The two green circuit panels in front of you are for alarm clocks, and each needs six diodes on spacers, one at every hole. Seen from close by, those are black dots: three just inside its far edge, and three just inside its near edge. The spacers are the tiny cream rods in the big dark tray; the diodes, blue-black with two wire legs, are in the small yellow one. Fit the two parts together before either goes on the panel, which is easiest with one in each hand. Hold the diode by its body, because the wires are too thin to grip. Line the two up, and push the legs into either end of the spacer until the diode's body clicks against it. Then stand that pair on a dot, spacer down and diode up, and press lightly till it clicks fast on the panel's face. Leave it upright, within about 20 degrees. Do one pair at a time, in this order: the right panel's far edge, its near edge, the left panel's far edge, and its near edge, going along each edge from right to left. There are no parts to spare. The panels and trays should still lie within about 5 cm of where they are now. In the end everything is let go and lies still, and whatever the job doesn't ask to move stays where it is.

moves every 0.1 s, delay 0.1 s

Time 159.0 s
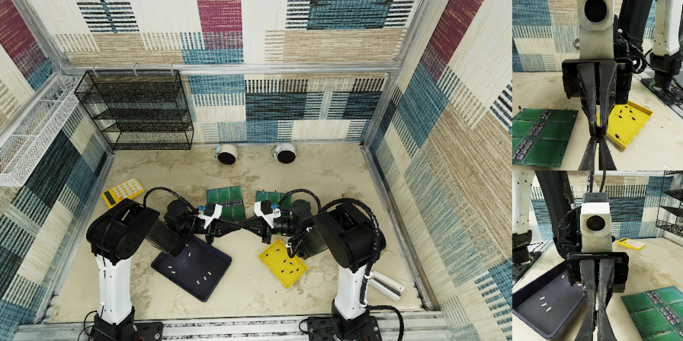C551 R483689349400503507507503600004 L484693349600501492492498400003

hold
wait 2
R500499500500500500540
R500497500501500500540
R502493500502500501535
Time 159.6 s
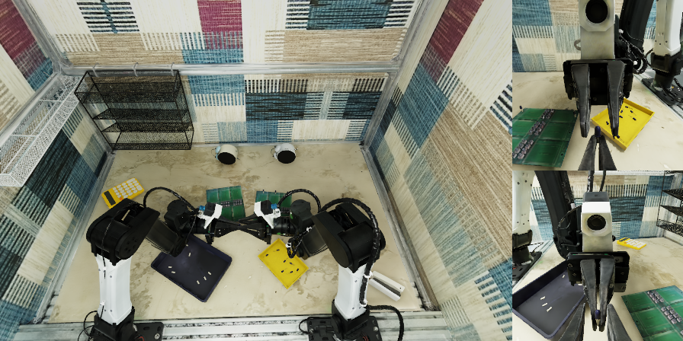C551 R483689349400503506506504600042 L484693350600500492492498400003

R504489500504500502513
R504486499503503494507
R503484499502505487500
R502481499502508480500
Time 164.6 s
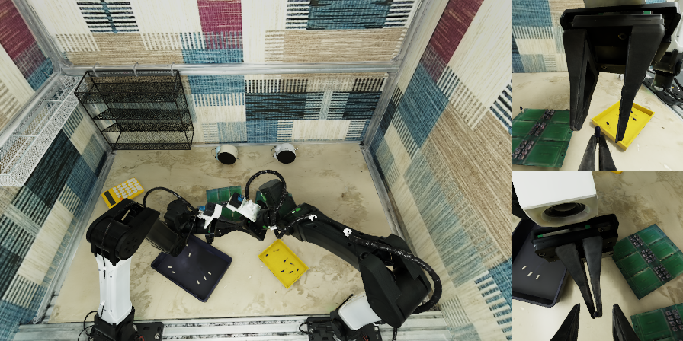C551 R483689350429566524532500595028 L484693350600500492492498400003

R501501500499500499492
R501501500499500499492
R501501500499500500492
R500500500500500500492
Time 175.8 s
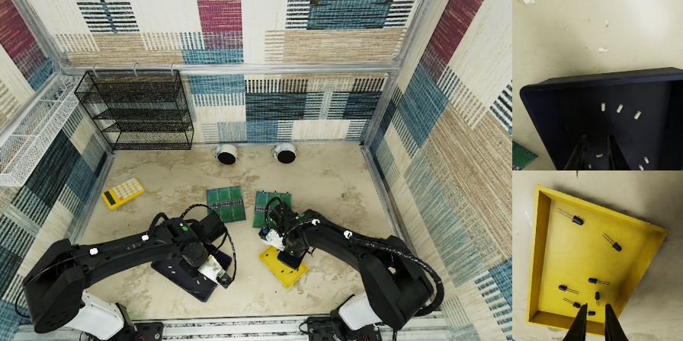C551 R524714330498600504553498585014 L459711323505600505438507422019

R502512500497502497500 L500514500497499503500
R501512500497502497500 L502510502499500501500
R500512501497502498500 L502511502499500501500
R500512501497502498500 L503510502499500501500
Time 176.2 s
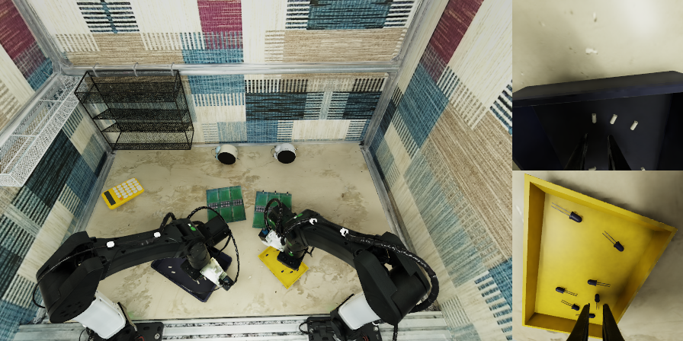C551 R525716330500600502553498585012 L458715322501600501438501422019

R499511502498502499500 L503510503
R499509502 L504506503
R499509502 L504506504500500500500
R500510502498502499500 L504507503
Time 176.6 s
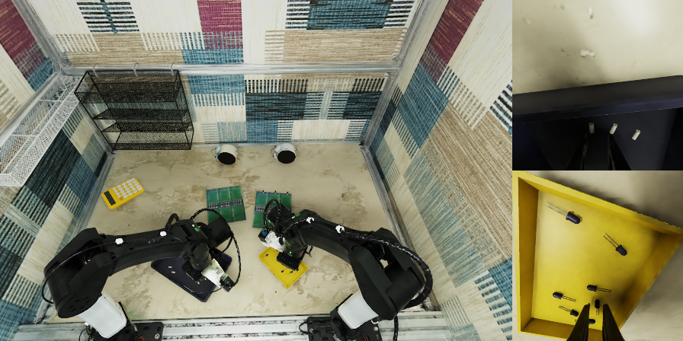C551 R524717330501600501553499585012 L458718322498600499438498422019

R500510501498502498500 L504507504
R500509500498502498500 L505503504
R500507501 L505502504
R499506502 L505502504
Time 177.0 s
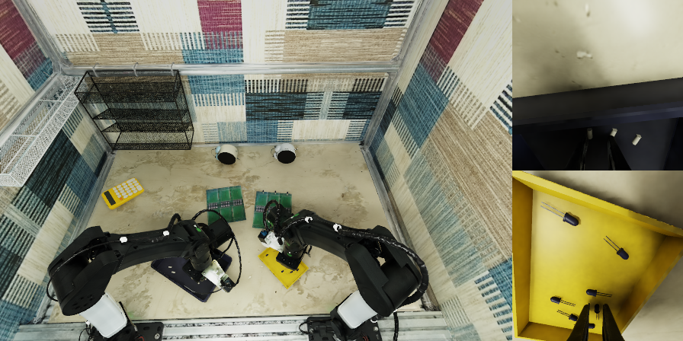C551 R524719330502600500553499585012 L457719322497600498438497422019

R500506501 L505502505
R500506501 L505502505
R500504501 L505502504
R500503500 L505502504
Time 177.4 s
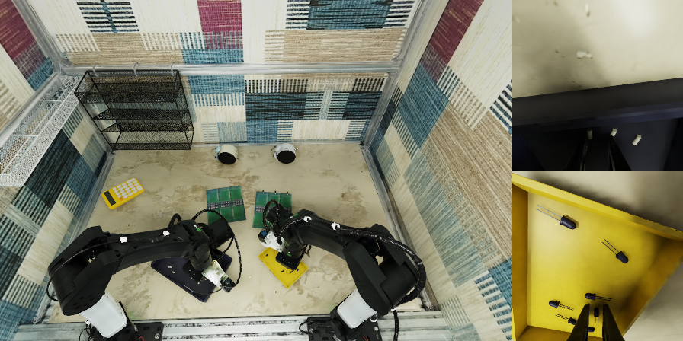C551 R524720330502600499554500584012 L457719322497600498438497422019

L505502504
L505502504
L505502504
L505502504
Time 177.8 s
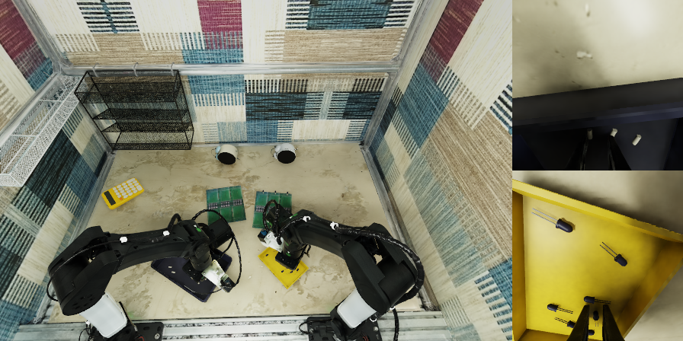C551 R524720330502600499554499584012 L457719322497600498438497422019

L505497505
L504492505
L505492505
L505493505
L505493504
L504493504
L504496504
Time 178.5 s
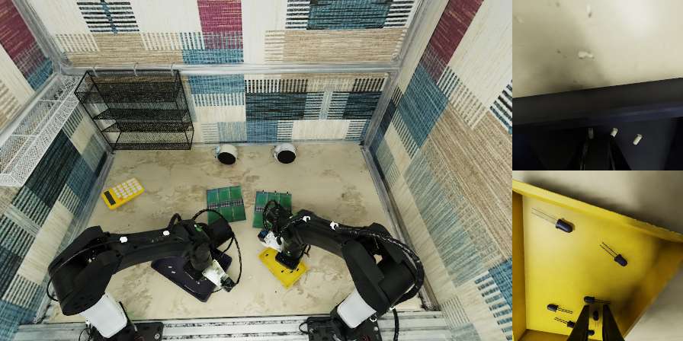C551 R524720330502600499554499584012 L458719322497600498438497422019

L504499504
L504499503
L503501503
L502503502
L502502501
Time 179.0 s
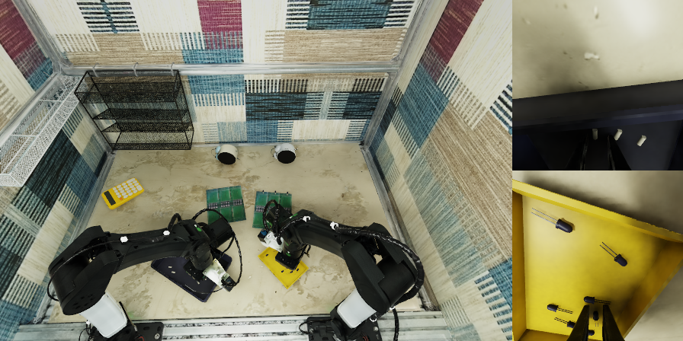C551 R524720330502600499554499584012 L458719323498600499438498422019

hold
hold
hold
hold
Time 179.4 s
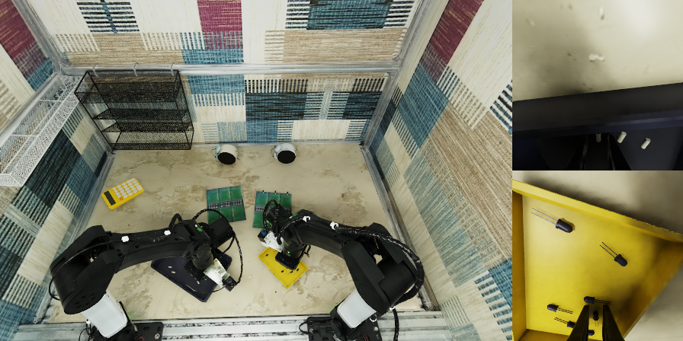C551 R524720330502600499554499584012 L459719323499600500438499422019

R501501499 L499501500
R501503499499500499500 L500502499
R501503499499500499495 L500503499499500500495
R500503499499500499495 L499503499499500501495
R501503499499500499495 L499502499499500501493
R501503499499500499495 L500501499499500500494
R501503499 L499501499499500500495
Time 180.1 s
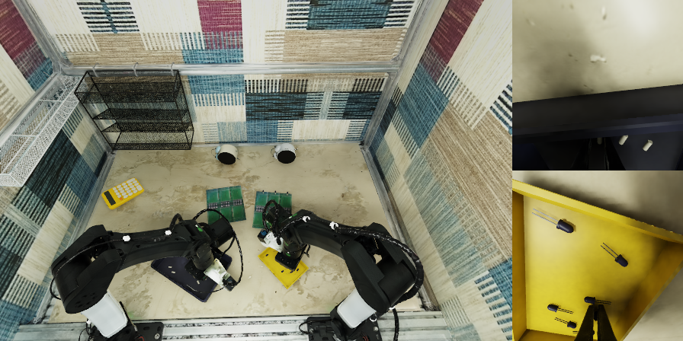C551 R524720330503600499554499584003 L459720323499600500438499422009

R501503499 L499501499499500500495
R501503499 L499501498499500500495
R501503499499501500506 L499501498
R501503499 L499501498
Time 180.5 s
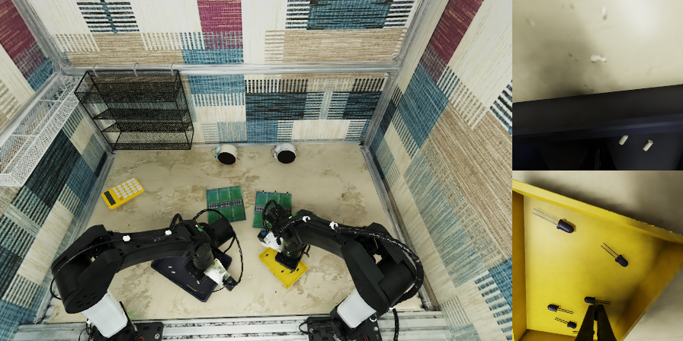C551 R524720330503600499554499584004 L459720323499600499438499422003

R501503499 L499501498
R501494499500500502500 L499494498498500498506
R501485499501499504500 L500486498498499496500
R499475500503497511500 L500479498495497489500
R497466502506495518500 L501471498493495483500
R491463504508494524500 L504466499492494477500
R486466503507492525500 L506467497491495476500
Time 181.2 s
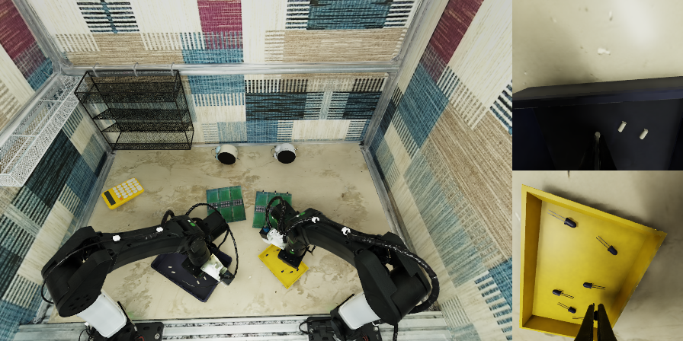C551 R524712332491599505553500585004 L458714325512599495444503417003

R480470503507490526500 L509471497490496475500
R476471506507489527500 L512472500490496475500
R473471509509489529500 L515474504490496474500
R470469512510489530500 L518474507491496473500
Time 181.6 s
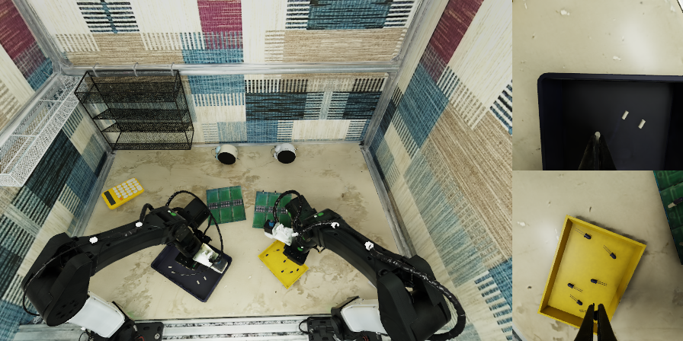C551 R521706333469595509546507588004 L459708327533594487452505412003

R468468513511490530500 L521475512492496471500
R467467514512490531500 L524475516494496470500
R467466515513490531500 L526478519494496470500
R467464516514490532500 L526479520494496470500
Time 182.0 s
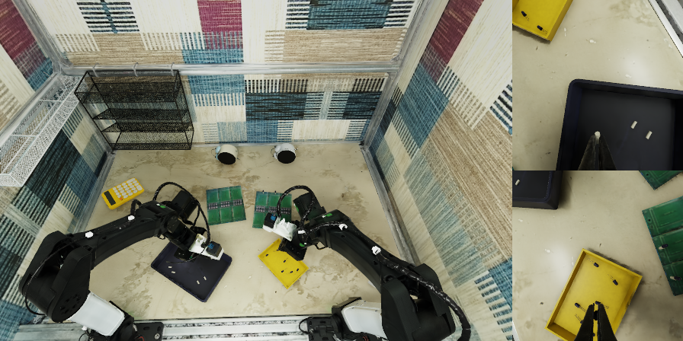C551 R514701336447584512539512591004 L462704331555582482461506408003

R467462516515490532500 L526480522494495470500
R467460516515490532500 L525479524494494470500
R468458517515490532500 L525478524494494470500
R468457517515490532500 L524478523494494470500
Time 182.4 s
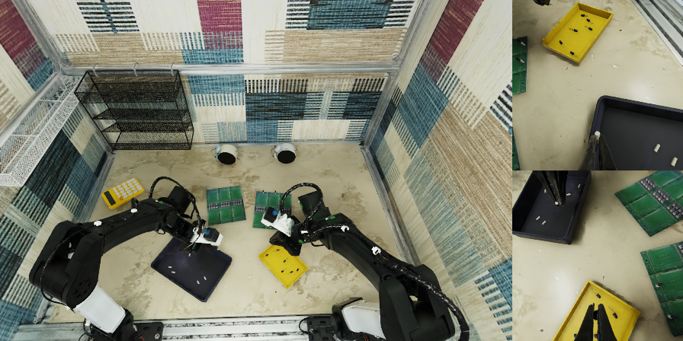C551 R507696339429569514531512594004 L467703336572567481468507405003

R469459517514490532500 L523479522493493470500
R470461515514490532500 L522479521493493470500
R471460515514491532500 L522478522493493470500
R471458516515491532500 L523476524494493470500
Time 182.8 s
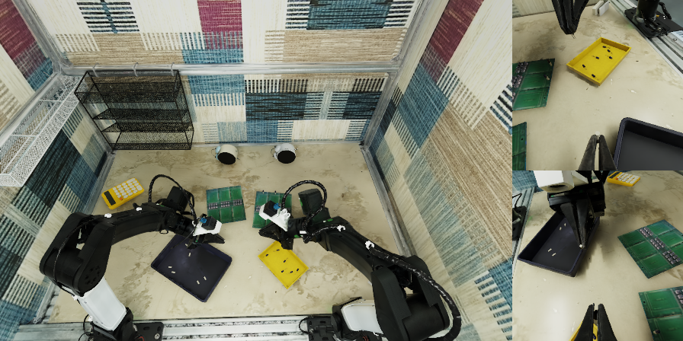C551 R499690343413548514521510597004 L472701342587546483479504402003

R470459515515491532500 L524474523495494470500
R472462512516491530500 L522472522497495472500
R476464507515492525500 L520469518500496476500
R481466504515493522500 L518467513502497479500
